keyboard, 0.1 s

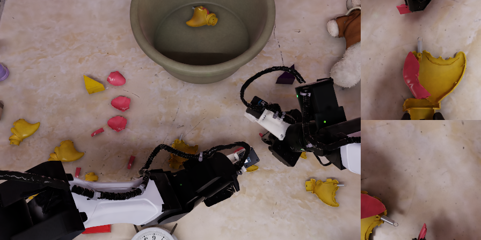R 160 803 291, -43 86 29, 55 0 83, 4. L 62 818 234, 46 73 51, 49 27 -83, 22. Camera 850, -4 92 39, 100 4 0

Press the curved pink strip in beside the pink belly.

R> d5 r6 s14 i1 e3 j1 x4 L> x5
